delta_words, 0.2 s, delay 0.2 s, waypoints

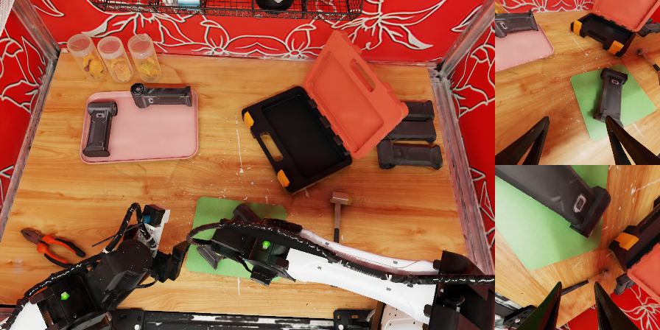R 78 756 170, 17 91 37, 19 -40 90, 46. L -149 754 177, 41 63 66, 89 -11 -44, 81. Camera 852, 1 91 41, 100 -2 0

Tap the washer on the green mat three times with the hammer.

R right 50 up 6 away 10 tipaway 11 cw 30 tipleft 21 close 5 L right 38 down 33 near 60 tipaway 3 cw 19 tipleft 5 open 1
